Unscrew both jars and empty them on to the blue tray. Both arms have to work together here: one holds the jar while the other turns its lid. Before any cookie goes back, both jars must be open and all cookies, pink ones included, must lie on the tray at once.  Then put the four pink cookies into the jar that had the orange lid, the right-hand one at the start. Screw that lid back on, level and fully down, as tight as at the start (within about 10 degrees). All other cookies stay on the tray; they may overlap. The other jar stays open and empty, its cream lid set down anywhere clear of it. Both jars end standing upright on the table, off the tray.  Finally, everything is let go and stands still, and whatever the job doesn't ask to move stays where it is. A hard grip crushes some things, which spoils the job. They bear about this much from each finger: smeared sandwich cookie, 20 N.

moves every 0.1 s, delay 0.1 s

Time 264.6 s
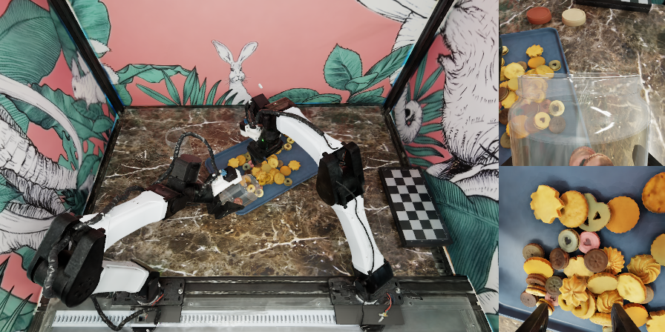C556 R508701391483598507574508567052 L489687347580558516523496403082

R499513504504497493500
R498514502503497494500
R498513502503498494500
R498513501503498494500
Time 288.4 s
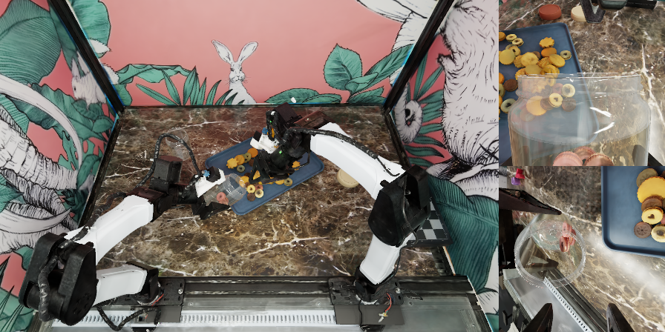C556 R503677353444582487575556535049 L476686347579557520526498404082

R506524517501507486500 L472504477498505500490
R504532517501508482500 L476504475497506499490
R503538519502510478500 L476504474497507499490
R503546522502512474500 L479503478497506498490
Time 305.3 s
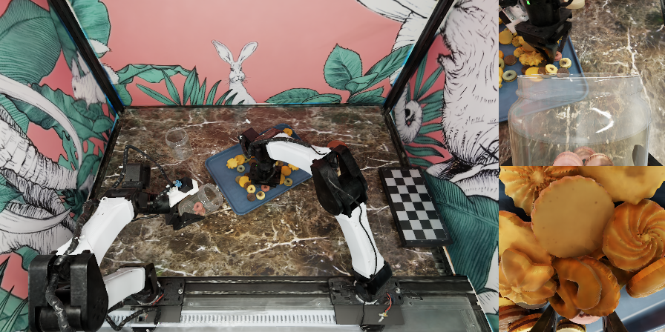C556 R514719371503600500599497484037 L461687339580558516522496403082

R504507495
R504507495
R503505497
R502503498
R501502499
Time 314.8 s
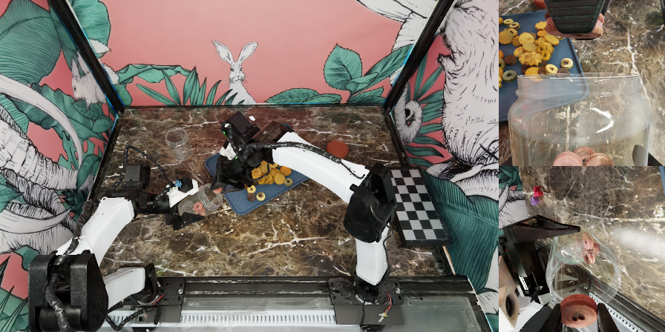C556 R475676344440579484579561504028 L461687339580558516522496403082

R482525499
R484525501
R486525503
R490520504
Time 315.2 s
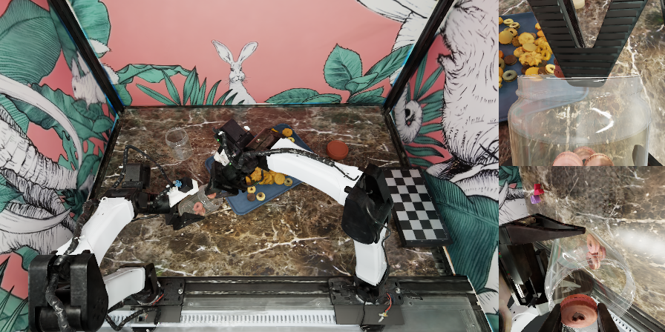C556 R471679342440578485579561505028 L461687339580558516522496403082

R493515504
R497510504499500499514
R500506504499500499511
R507497505499499500506
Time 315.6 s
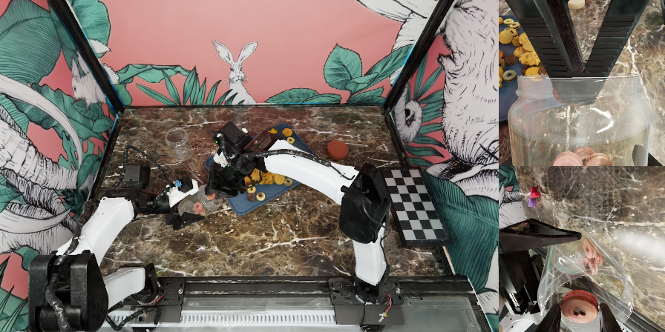C556 R471681343441579485580560504036 L461687340580558516523496403082

R512487507
R525483512500497500500 L502500500
R536480517501496498500 L503500500
R533478516502496499500 L502500500
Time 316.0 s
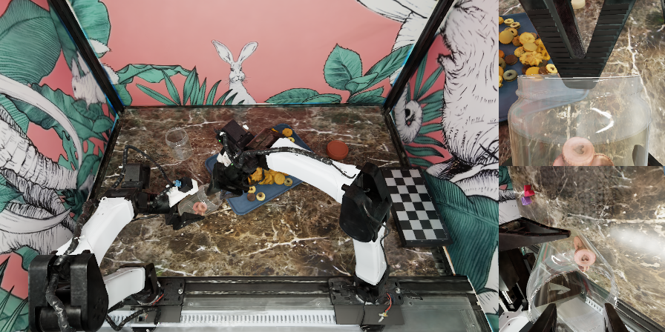C556 R473682343442580484581559504039 L461687340580558516523496403082

R535484515503494498540 L509500502
R537492513504492497540 L515500504
R542498515504491496535 L520501506
R532497511503493497515 L513502506
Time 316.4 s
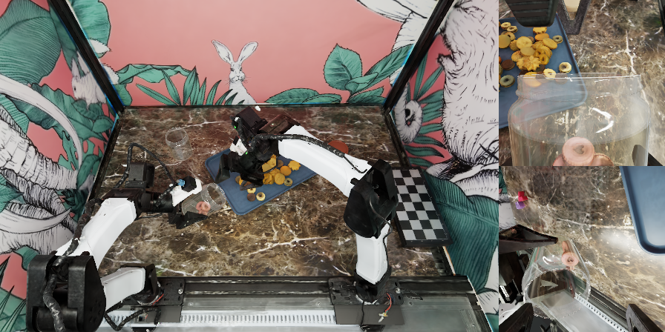C556 R485679350446583484583556508081 L464686340581557515521496402082

R533497512503493497508 L519503510500497501490
R535498513504492496500 L527503513501497501490
R540500517505491495500 L537503514
R534500516504493496500 L527504515500496500490
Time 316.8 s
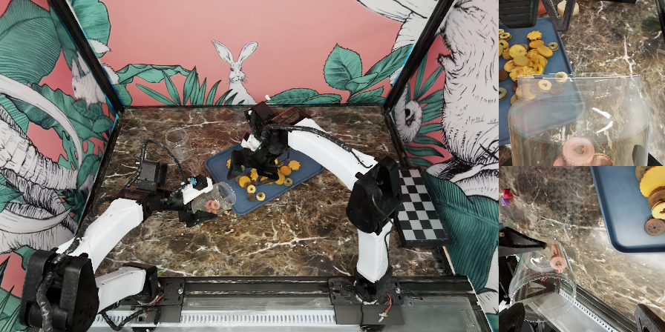C556 R495680355450585483584552513093 L472686340581558513518496402082

R536504517504493495500 L524503518500494500490
R537507516503492493500 L525501519501494500490
R542509519503491492500 L530500520502495500490
R534509516502492493500 L526497518503496500490
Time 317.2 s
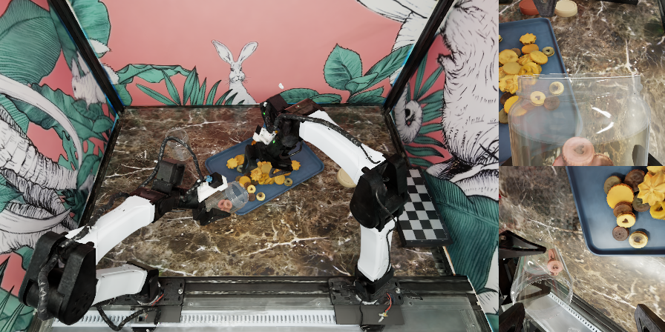C556 R506679361454588486585548520093 L481688342580559511519493402082

R536514516501492493500 L519492521505495499490
R538517515500492492500 L514490520506495499490
R542517518501491491500 L514491517505496499490
R535514515501493493500 L511493514505496499490
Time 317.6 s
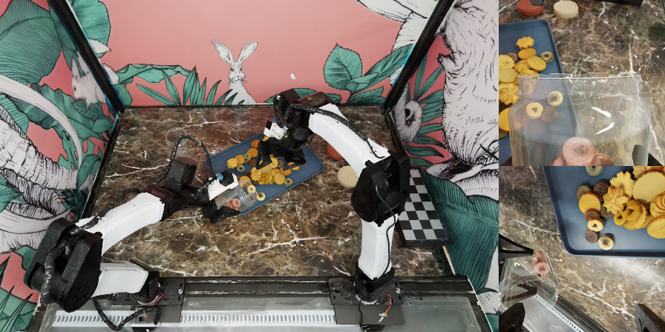C556 R516681367459590487586543527093 L487689344580559512520493402082

R536514515501493493500 L508494513504497499490
R538515514500492492500 L505494512504497499490
R542517518500491491500 L504494511504497499490
R536516515499493493500 L503494510504498499490
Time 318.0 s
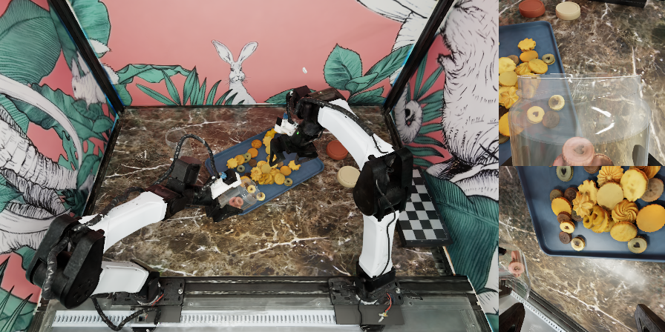C556 R527683373465593490587536533093 L488689345579560513521493403082

R537517513499493493500 L504493510504498499490
R537517512499492492500 L503494508504499499490
R541519516500491492500 L502496506503499499490
R535517513499493493500 L501498503
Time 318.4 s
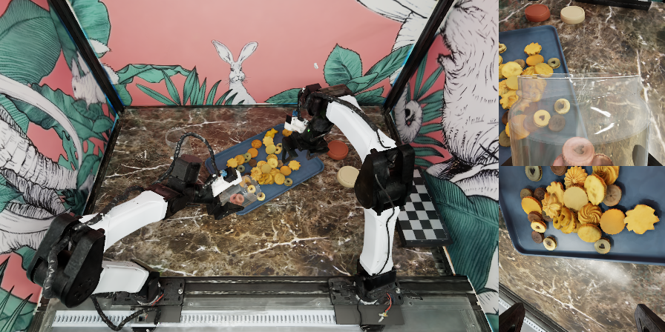C556 R537686378471595491587530539093 L489687347580558516523496403082

R536519513499493493500
R537519513499492493500
R541521516500492492500
R535518513499493493500
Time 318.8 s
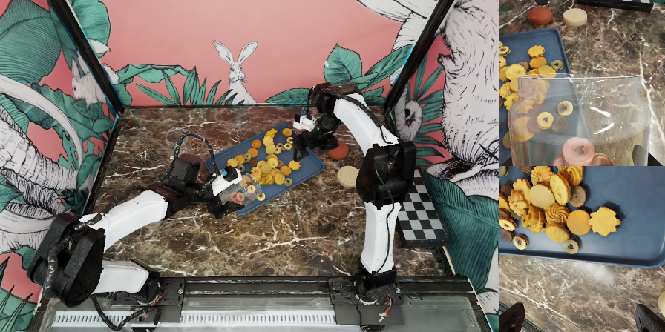C556 R547690384477597493587523544093 L489687348580558517523497403082

R536519514499493493500
R537519516500492493500
R542521518500492493500
R536519514499494494500
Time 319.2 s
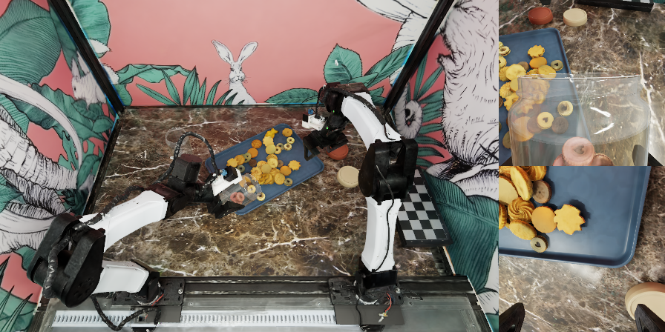C556 R556693388483598495586517549093 L489687348580558517523497403082

R536520515500494494500
R536520515500492494500
R541522518501492493500
R534519515500493494500
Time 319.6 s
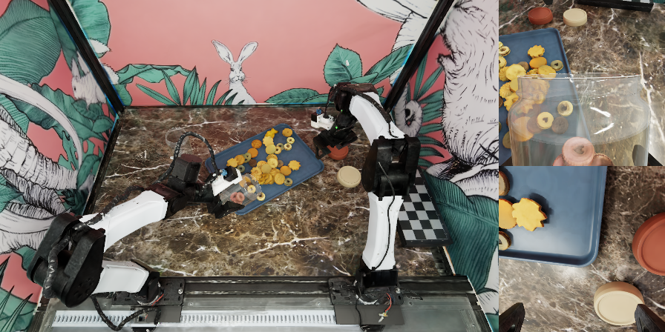C556 R568698394490599497584510554093 L489687347580558517523497403082

R537520514499494494500
R534519514499493494500
R534520514499493494500
R532520511499494495500
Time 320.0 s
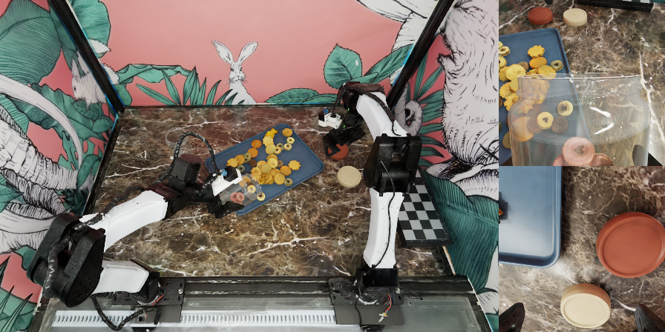C556 R578701400496600501581503558093 L489687347580558517523497403082

R524517506498496496500
R520514504498496497500
R518513505498496497500
R518514504497497498500
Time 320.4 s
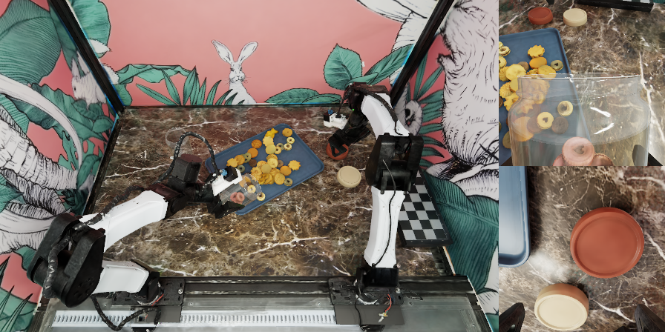C556 R584703403500600503579499561093 L489687347580558517523497403082

R518515503497498498500
R516515501496498498500
R515514501496498498500
R513513501496498499500
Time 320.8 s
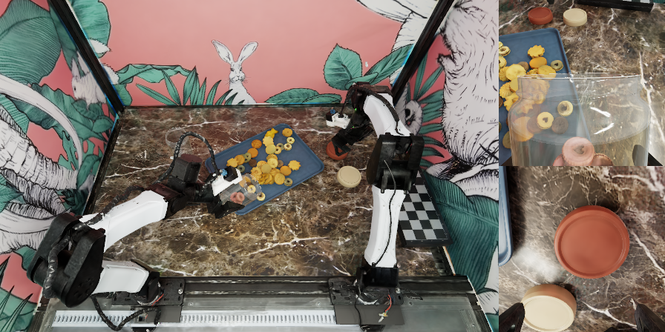C556 R587705405502600504578496563093 L489687347580558517523497403082

R513513500496499499500
R512513498496499499500
R510512497496499499500
R508512497496499500500
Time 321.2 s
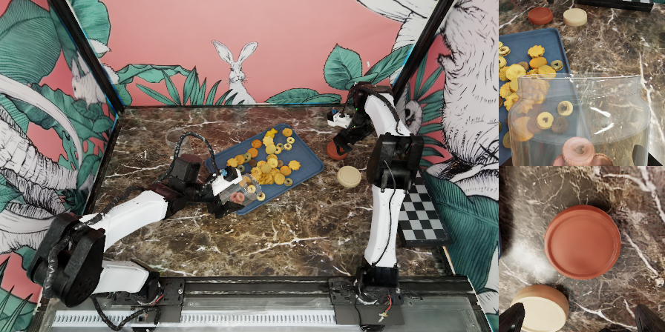C556 R589705406503600505577495564093 L489687347580558517523497403082

R507512496495500500500
R507512496495500500500
R507512495495500500500
R506510494495500500500
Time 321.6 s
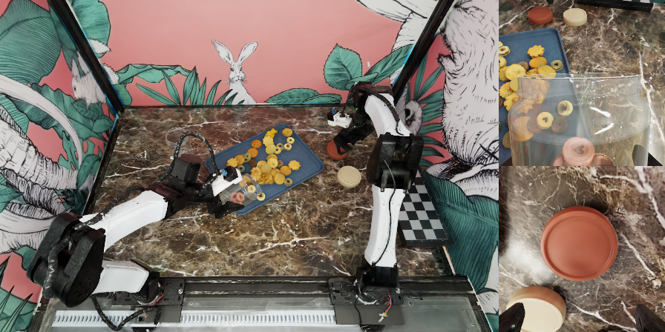C556 R590706407503600505577495564093 L489687347580558517523497403082

R504506494496500500500
R501501496
hold
hold
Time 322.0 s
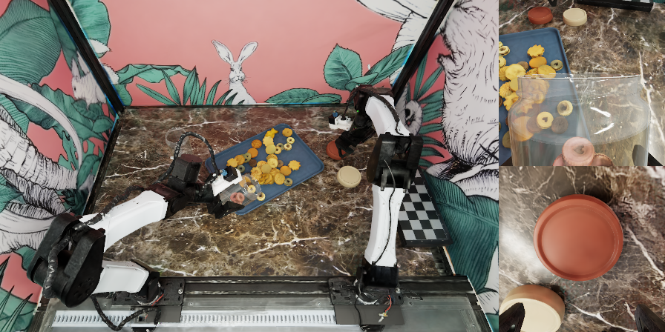C556 R591708405503600501577497564093 L489687347580558517523497403082

hold
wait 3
R498503503
R496507504
R493517508
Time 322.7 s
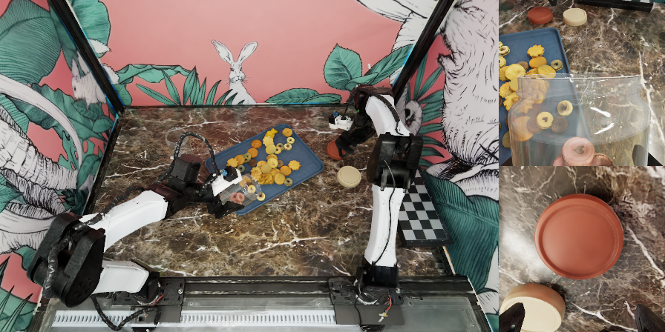C556 R591708405503600501577497564093 L489687347580558517523497403082

R491525509
R492522510
R489520511
R489516512
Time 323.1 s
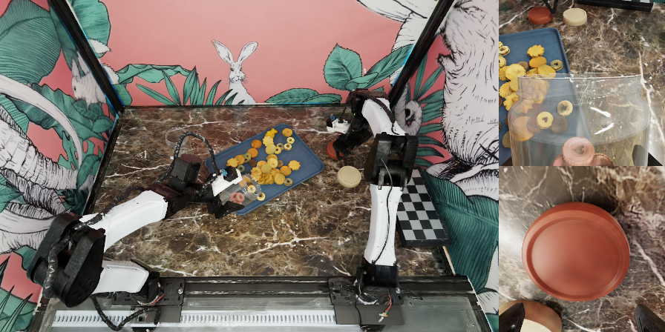C556 R590715406503600499576499565093 L489687347580558517523497403082

R489515512
R490513512
R490509511
R491505511
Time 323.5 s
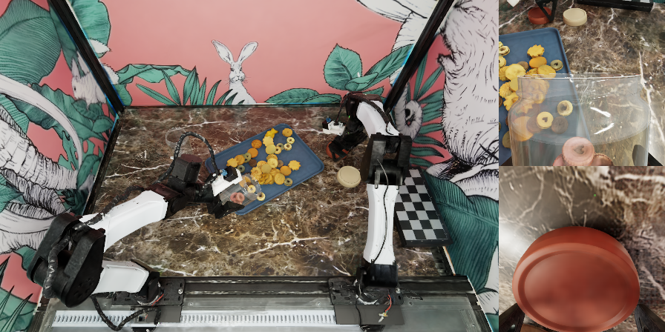C556 R588719408503600499576499565093 L489687347580558517523497403082

R490504511
R490504509
R491504505
R492503503
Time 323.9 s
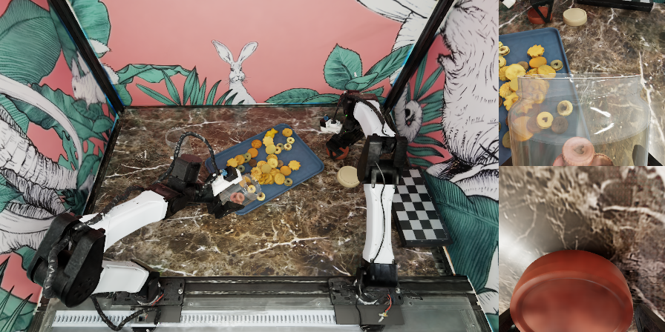C556 R587720412503600502576497565093 L489687347580558517523497403082

R492502502
R493502501
R493502499
R494502498
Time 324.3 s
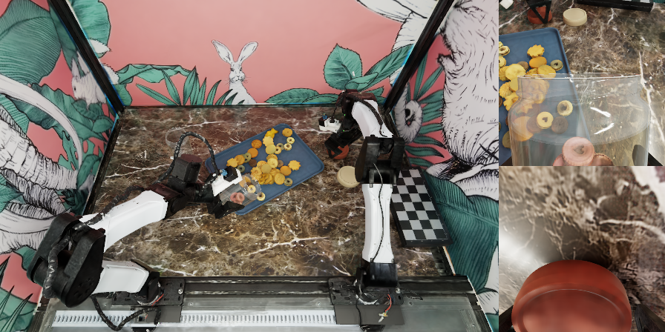C556 R586720413503600502576497565093 L489687347580558517523497403082

R495502498
R495502499
R495502499
R496502499
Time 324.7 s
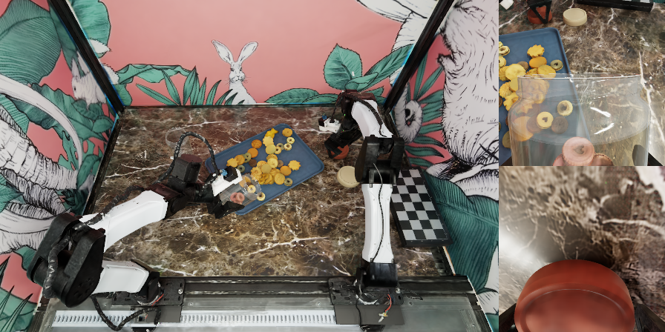C556 R586720413503600501576497565093 L489687347580558517523497403082

R497502499
R499502499
R500502499
R500502499
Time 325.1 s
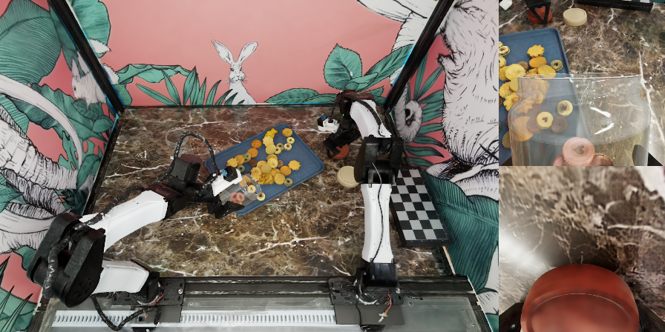C556 R585720413503600501577497564093 L489687347580558517523497403082

R500502499
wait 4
R500501500500500500460
R500501500500500500460
R500501499500500501460
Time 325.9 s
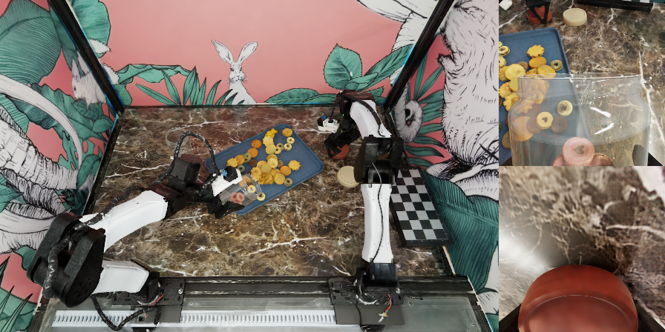C556 R585720413503600501577497564083 L489687347580558517523496403082

R500501499500500501460
R500501499500500501460
R500497499
R500492499
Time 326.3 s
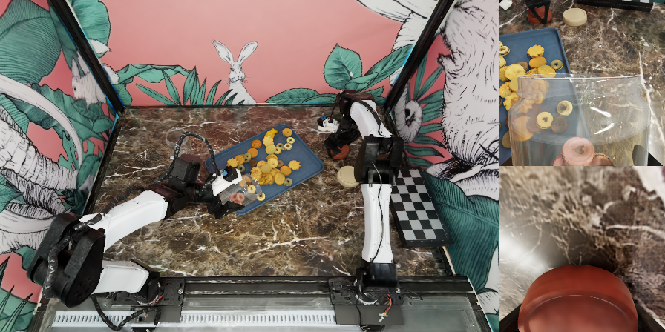C556 R585720413503600502577496564083 L489687347580558517523496403082

R497480497499499501490
R495467495500498502490
R485455490502494505490
R474449484504491509490
